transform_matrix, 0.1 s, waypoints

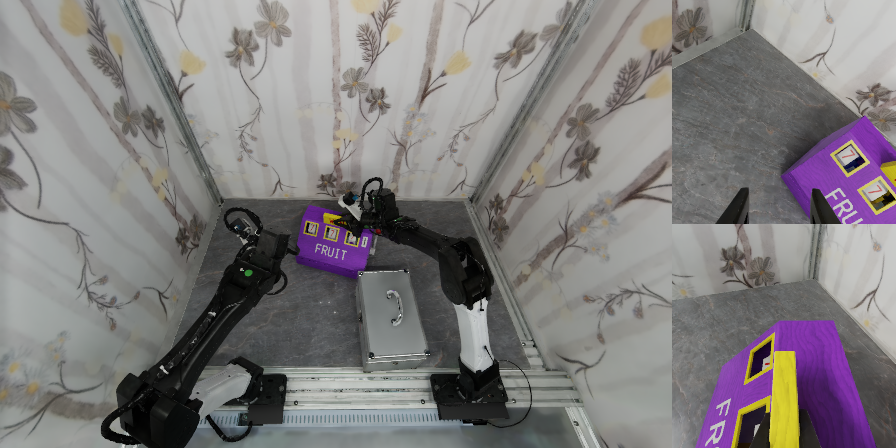R 481 56 179, 28 90 -34, 95 -30 -1, 16. L 317 264 270, 80 27 -53, 50 -79 36, 37. Camera -127 73 901, 63 -1 -77, -1 -100 1
right matrix: 0.111 0.953 0.283 0.481 0.322 -0.303 0.897 0.056 0.940 -0.009 -0.340 0.179; gripper: 0.016
left matrix: 0.320 0.503 0.803 0.317 0.557 -0.786 0.270 0.264 0.766 0.360 -0.532 0.270; gripper: 0.037

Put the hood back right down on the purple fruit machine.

right matrix: 0.122 0.951 0.283 0.481 0.325 -0.308 0.894 0.056 0.938 -0.017 -0.347 0.178; gripper: 0.045
left matrix: 0.317 0.498 0.807 0.317 0.555 -0.788 0.268 0.263 0.769 0.363 -0.526 0.270; gripper: 0.038
